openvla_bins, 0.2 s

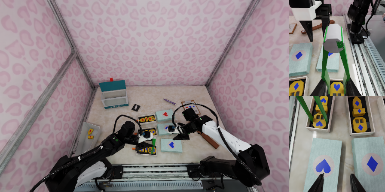R 197 265 799, -56 55 62, -5 -77 64, 40. L 43 285 730, 92 28 29, -3 75 -66, 32. Camera 893, 0 -64 -77

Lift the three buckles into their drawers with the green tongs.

128 128 128 128 128 128 110 128 128 128 128 127 127 60
